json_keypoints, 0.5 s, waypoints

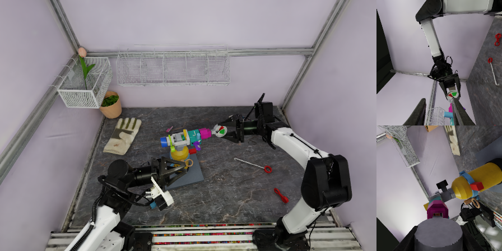R 367 -83 263, 8 98 -20, -40 -15 -90, 53. L 164 80 327, 15 -98 9, -9 -10 -99, 32. Camera -110 67 878, 63 -2 -77, -2 -100 0
{"right": {"points": [356.9, -200.5, 287.2, 381.3, -77.7, 296.1, 351.7, -89.0, 229.8]}, "left": {"points": [146.1, 197.9, 315.8, 161.5, 77.0, 301.0, 166.0, 82.4, 352.3]}}

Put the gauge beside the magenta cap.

{"right": {"points": [354.5, -188.1, 285.5, 370.7, -68.4, 276.0, 357.6, -73.4, 246.8]}, "left": {"points": [146.1, 197.9, 315.9, 161.4, 77.0, 300.7, 166.1, 82.3, 352.4]}}
